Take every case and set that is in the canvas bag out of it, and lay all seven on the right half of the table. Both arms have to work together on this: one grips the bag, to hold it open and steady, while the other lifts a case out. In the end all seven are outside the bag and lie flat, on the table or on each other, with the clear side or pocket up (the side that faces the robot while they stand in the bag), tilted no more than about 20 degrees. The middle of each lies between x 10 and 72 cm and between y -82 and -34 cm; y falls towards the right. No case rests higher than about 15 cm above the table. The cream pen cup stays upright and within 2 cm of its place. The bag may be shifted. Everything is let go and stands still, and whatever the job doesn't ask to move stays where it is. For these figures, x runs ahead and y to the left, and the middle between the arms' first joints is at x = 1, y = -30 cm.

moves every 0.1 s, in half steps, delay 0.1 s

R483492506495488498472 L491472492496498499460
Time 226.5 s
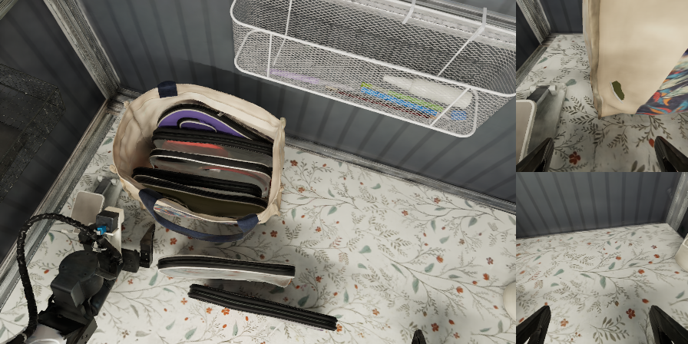C566 R590664242526530592595510470092 L438679298514544589598506481092

R466482512489476493472 L482446485489496499460
R462476513490474491485 L480434486491494499470
R456458519492466488500 L481418494489492498490
R446462522489462487500 L481428494480490498495
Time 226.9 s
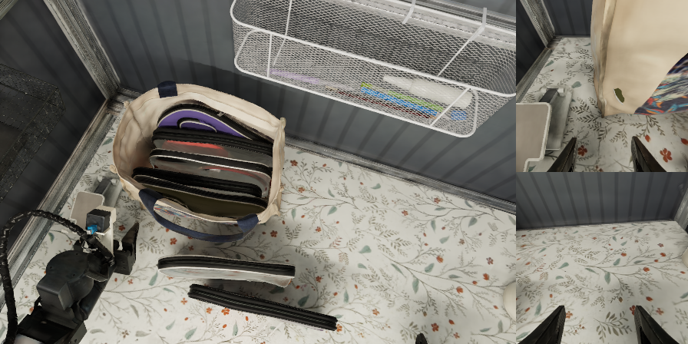C566 R587662243519535592597506478064 L436669297513546588598506482043

R450470519488464489500 L480448492478492499500
R444470517488462489500 L480442492477490500500
R441472514486460490500 L482442491475488500500
R445470512489464491500 L485446493477490500500
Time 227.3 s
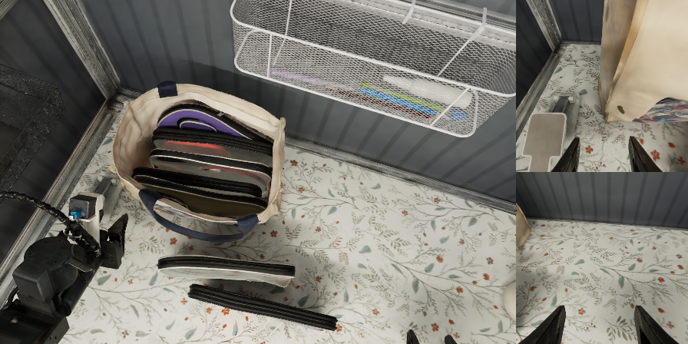C566 R580659245505541591600501494064 L435658297511553584599504485043

R443464511490462489500 L485434494478488499500
R440464510488460489500 L487432492476488498500
R446468508488464489500 L487438494478488499500
R444464509488462489500 L490432497478488499500
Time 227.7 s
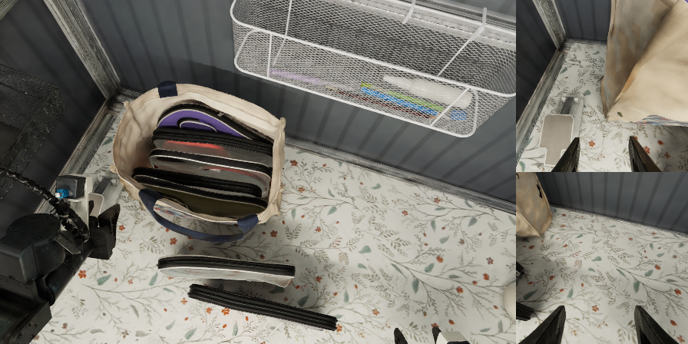C566 R573655248492546588599496511064 L435645299508559580599502488043

R440466504488458489500 L490440497475486500500
R446470504489462491500 L492452496475488500500
R442470503489460491500 L497452503473488501500
R437478502484458491500 L501454504471486501500
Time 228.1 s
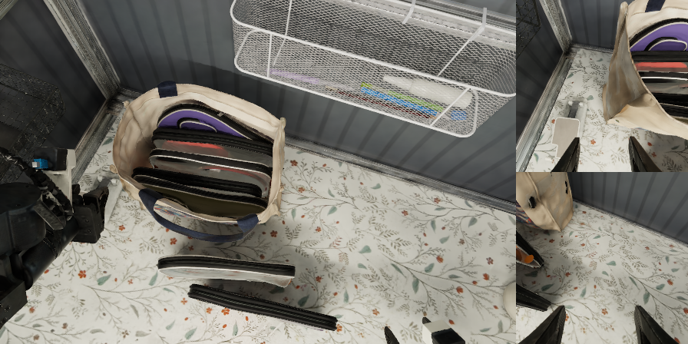C566 R567650249480551583596492528064 L434633301505565576600500493043

R443484500485464493500 L502458506473488501500
R442482498485462493500 L511460513475486500500
R439482495483460493500 L519466519471486501500
R444482498485464494500 L520476521475488502500
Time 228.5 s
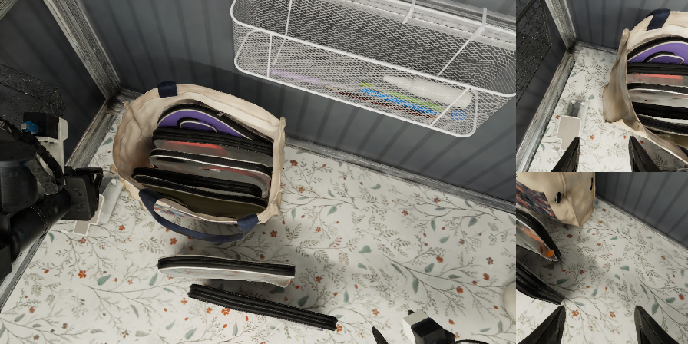C566 R561647250471557576590490542064 L436624306502571571600499498043

R442480497485460494500 L524484526475486502500
R439482493483458493500 L524490526473484503500
R445484493484462495500 L524488528480486503500
R438480492483458493500 L512506504482490504500
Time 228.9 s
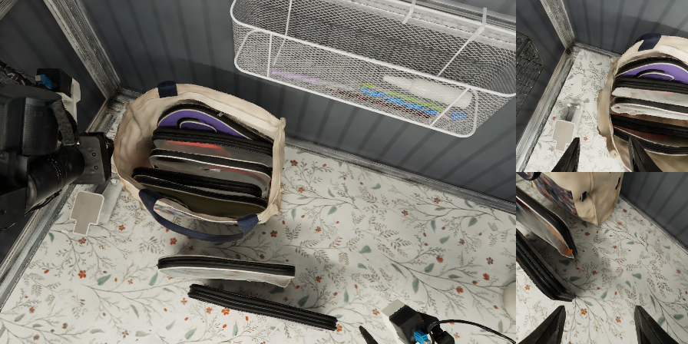C566 R554643252461563567581489558064 L442617315499575566600498503043

R432482487480454492500 L495522479483492506500
R422478488480450490500 L490514476487494505500
R417480486478446491500 L494504487494496502500
R417484480476446491500 L496500493
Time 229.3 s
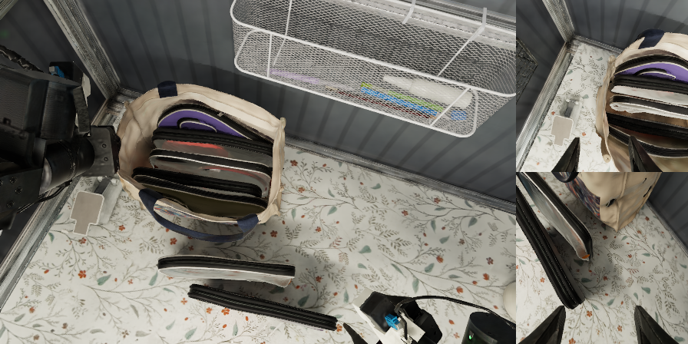C566 R543638255452571551564489576064 L443618315497580560600500505043

R420488476474446492500 L497500497
R419496473474446492500
R422502470474448492500
R440506466477460495500
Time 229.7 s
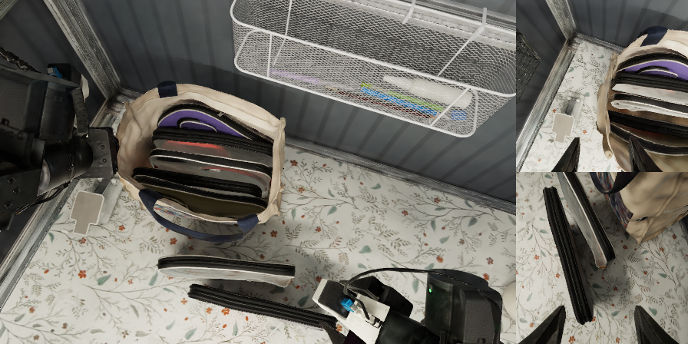C566 R532635257446578532542491590064 L442618314496580560600500506043

R452514466480470498500
R462518469483476499500
R463516479487480500500
R463514485489482499500
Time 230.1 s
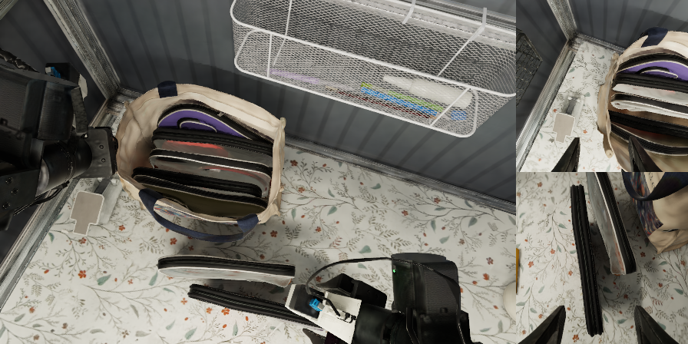C566 R526638254445581521530496595064 L442618314496580560600500507043

R468512488490486501500
R473508488492486501500
R477508489492488501500
R475508489492488501500
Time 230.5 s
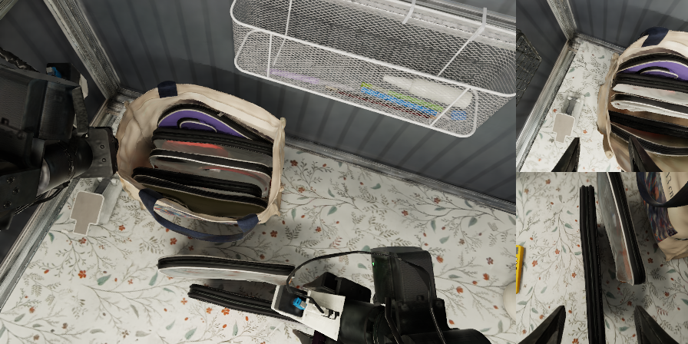C566 R523640254445582516525498597064 L442618314496580560600500507043

R475510489492488501500
R480508490492492501500
R487504487492494501500
R492502488494496502500
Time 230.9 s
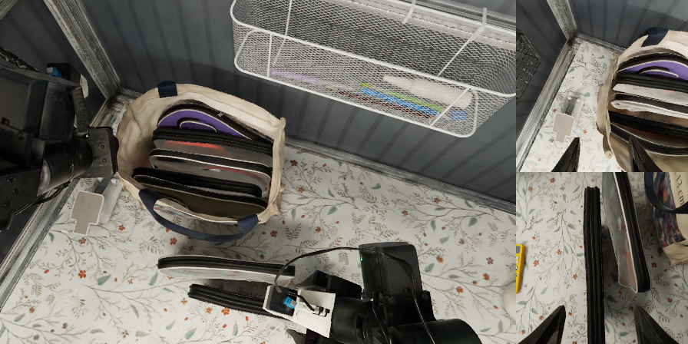C566 R521641254445582513522499598064 L442618314496580560600500507043

R492500490494496502500
R492500490494496502500
R492500490494496502500
R493500492494496502500
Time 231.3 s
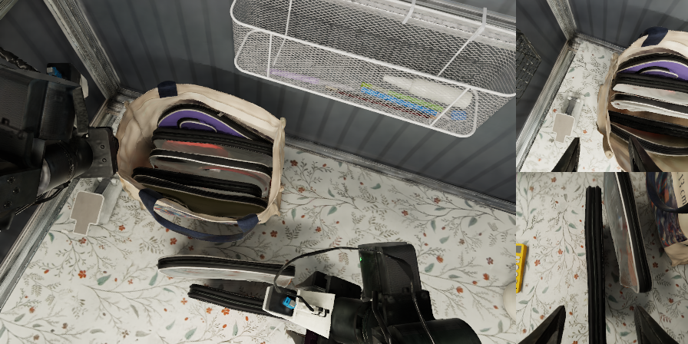C566 R521641254445583513522499598064 L442618314496580560600500507043

R494500494
R494500496
R494500496
R495498498
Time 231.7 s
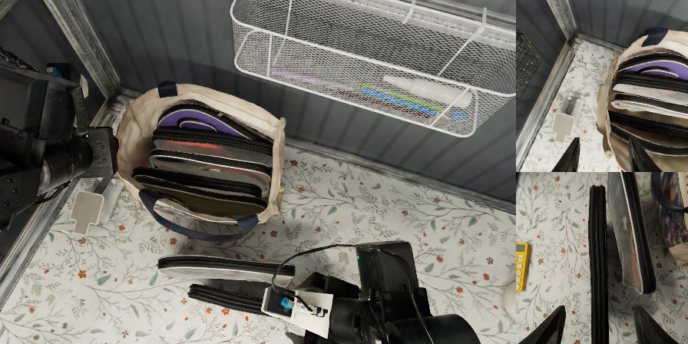C566 R520641253445583510520502598064 L442618314496580560600500507043

hold
hold
hold
hold
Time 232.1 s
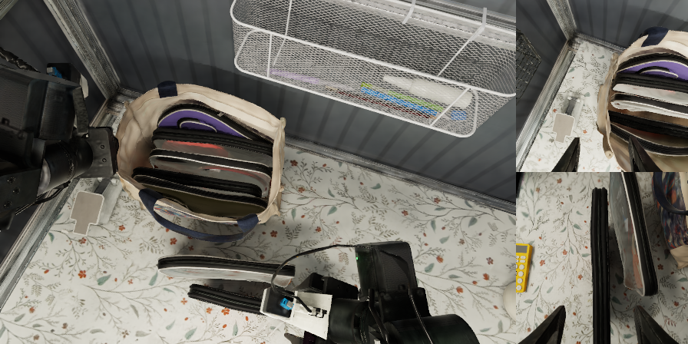C566 R520641253444582510520502598064 L442618314496580560600500507043

R491522503502500499492 L505526513498500501494
R480546505502498499492 L506550525494502500494
R472562505500496500491 L508572535492502501492
R472558510504498501495 L507582538492502501495
R481534517506500500500 L504562530494502500500
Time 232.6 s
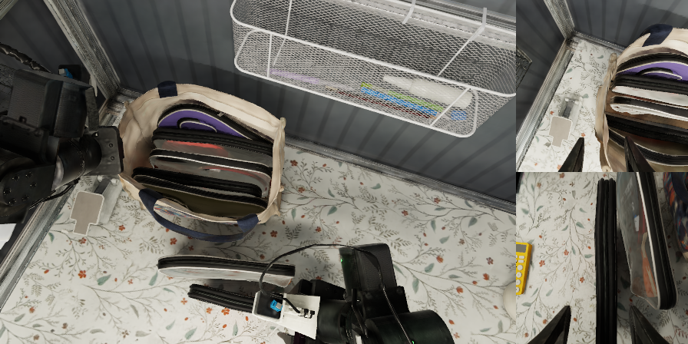C566 R516649252444583506516504599052 L444626318495582557600501506032

R484534516506502500493 L501546527
R485528518506504500493 L499532528
R485536511 L496536525
R489528510 L494532519
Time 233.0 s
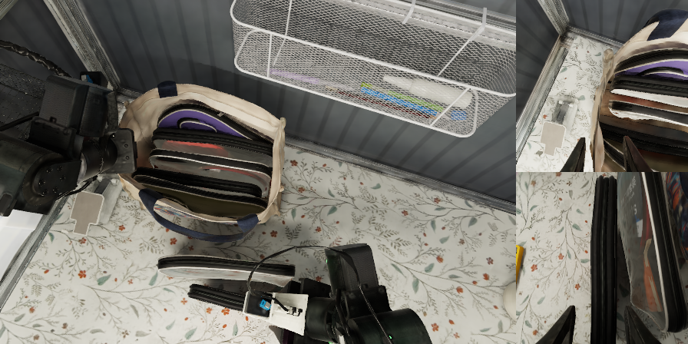C566 R513653253443582507516502599045 L445631321496582558600501506032

R491524511 L492528513
R495524510 L491520510
R494528508 L489518506
R494530506 L489518504
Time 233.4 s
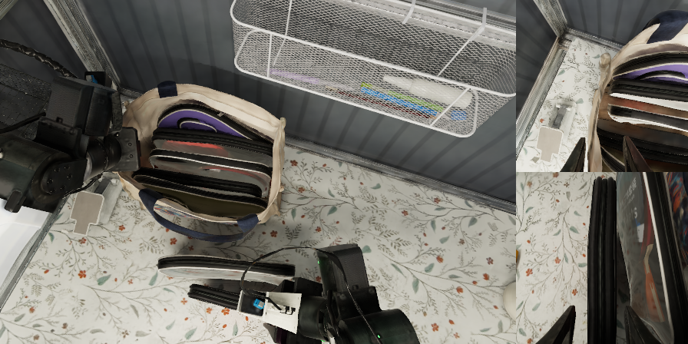C566 R511655254443582509516501599045 L446632323496581558600500505032

R494530506 L488518502
R494532506 L490514501
R498528505 L494508500
R502522506 L500504500
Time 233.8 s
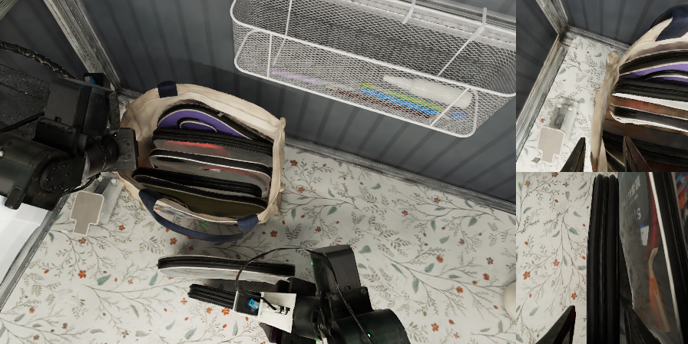C566 R509657254443581508516501599045 L444634323496582557600501506032

R504518507
R506516504
R506516504
R508516504499504496500
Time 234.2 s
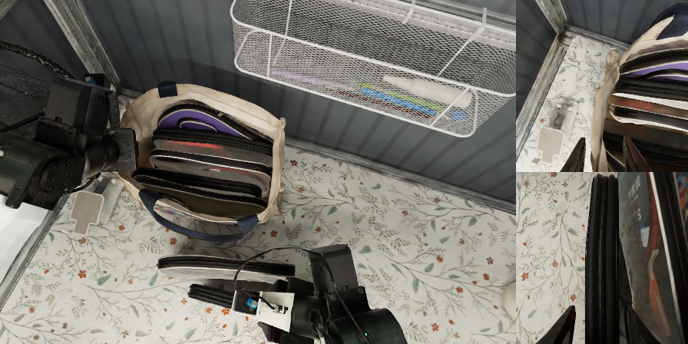C566 R509657254442581509516501599045 L444635323497582557600501505032

R507516502
R507512502
R505506502
R503502503
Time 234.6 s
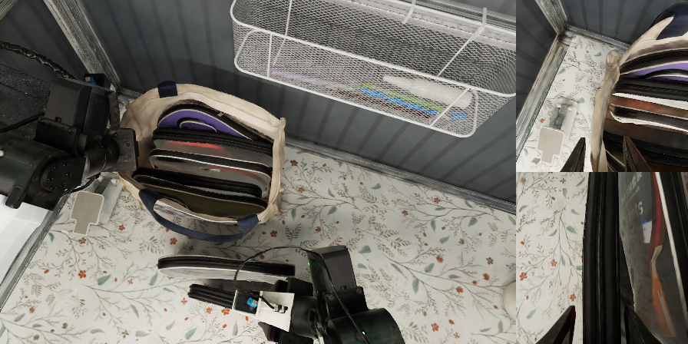C566 R509659254444582509517501598045 L444635323497582557600501505032

hold
hold
hold
hold
R500498500498500501460 L500500500500500500468
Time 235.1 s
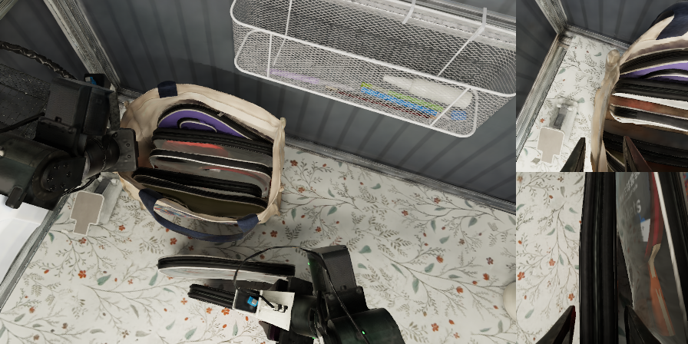C566 R510659255444582509518501598045 L444635323497582557600501505032

R500498500498500501460 L500500500500500500468
R500498500500500500476 L502500499499500498489
R500498500500500500484 L502500499499500498493
R500498500500500500484 L502500499500500500493
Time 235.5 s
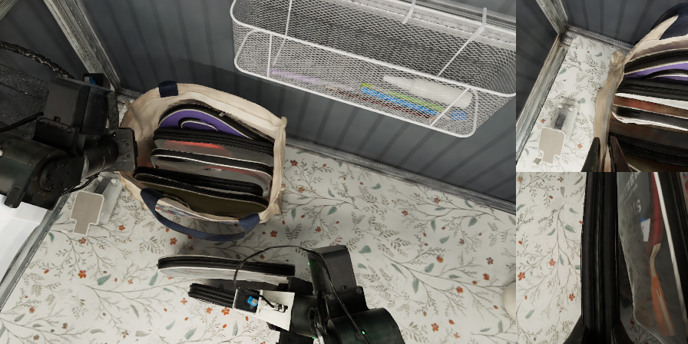C566 R510659255444582509518501598017 L443635323496582557600501505008

R500498500500500500484 L502500499500500500493
R512472498
R524446496
R539424485499504503490
R552408478499510504490
R550402474503512508490
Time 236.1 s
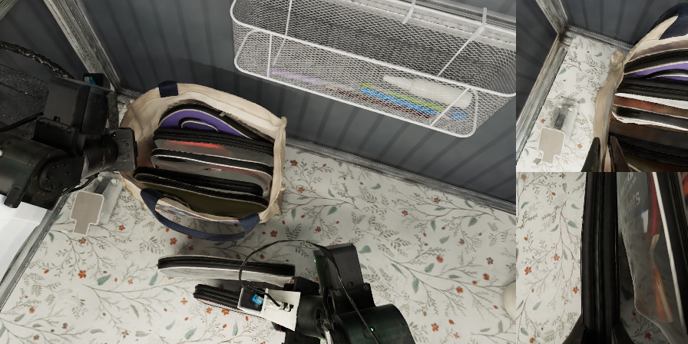C566 R515657253446584506521507598017 L443635323496582557600501505008

R554394465506520513490
R555386456510526518490
R552390453511528520490
R552408448505532521490
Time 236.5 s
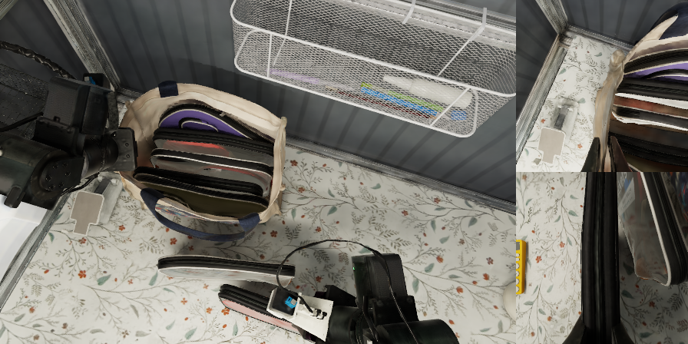C566 R526650248447584511534509594017 L443635323496582557600501505008

R548424448502536525490
R531438456504528524490
R535438459506532525490
R538436462512536528490
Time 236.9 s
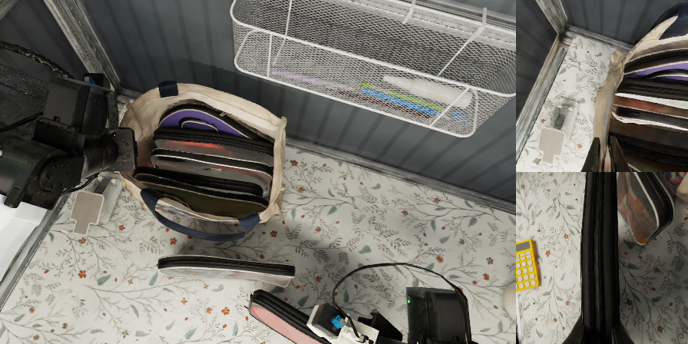C566 R536647242447583516548514586017 L443635323496582557600501505008

R545438459512544530490
R549440464512548530490
R543442477516546528490
R537448485517546530490
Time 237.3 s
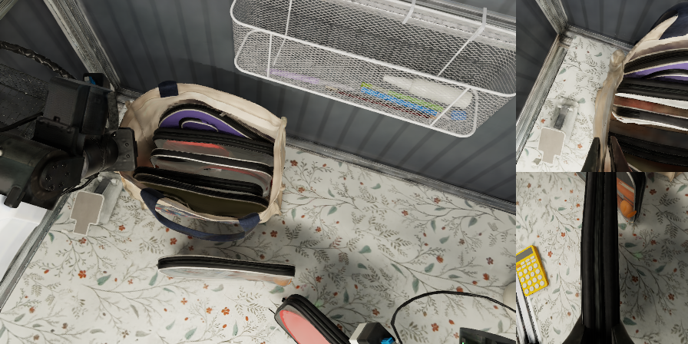C566 R548646233447580528569521569017 L443635323496582557600501505008

R534452495519546530490
R531454504520546529490
R527452516525546530490
R525450525527546529490
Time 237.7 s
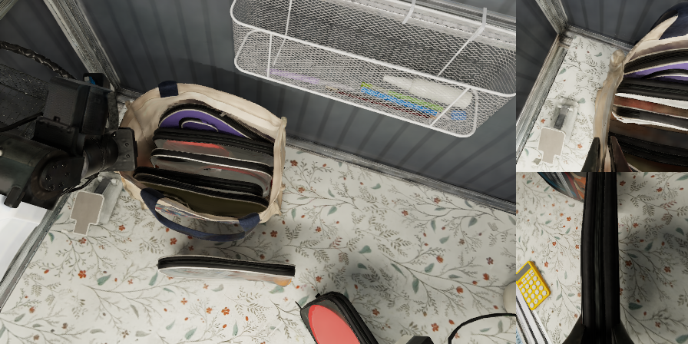C566 R556647230451577540583528547017 L443635323496582557600501505008

R523450537529546530490
R522448547531544530490
R519448557533544529490
R519444561535544528490
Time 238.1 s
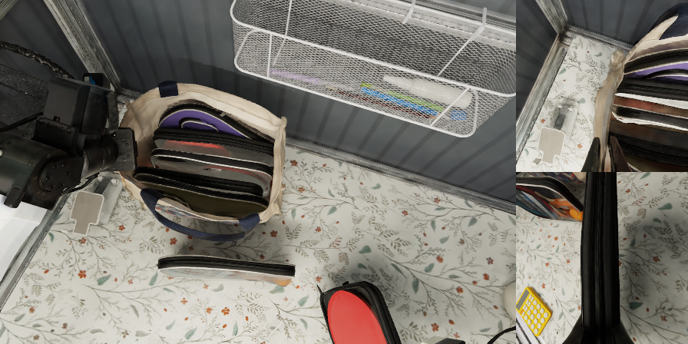C566 R562650232456572553590537524017 L443635323496582557600501505008

R519440568537546528490
R521436573539546527490
R523434579540546524490
R524434583541548522490
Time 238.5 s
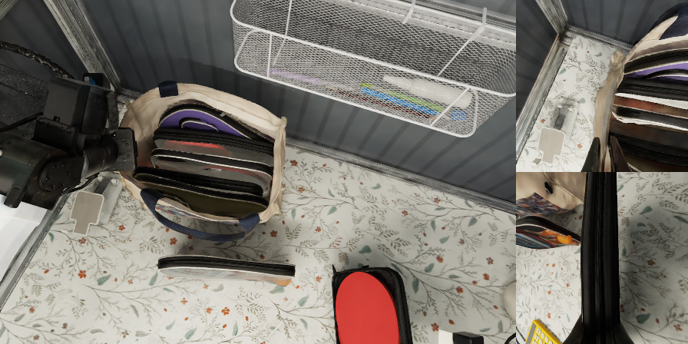C566 R565653238462566565587549502017 L443635323496582557600501505008

R525434586543548521490
R522434590543548521490
R523432592545548521490
R524434595545548521490
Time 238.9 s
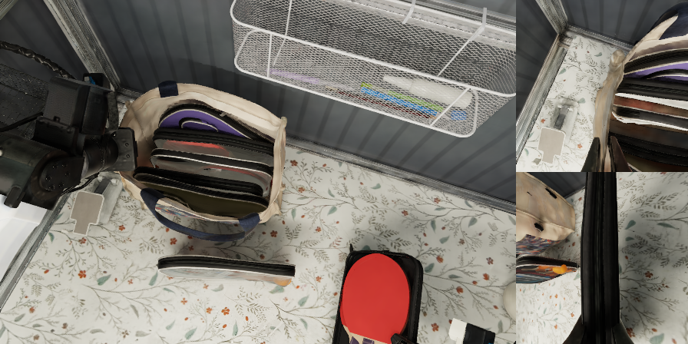C566 R567655246473560575580558483017 L443635323496582557600501505008

R526432595547550520490
R526428595549550519490
R526424595551552519490
R526418595555552519490
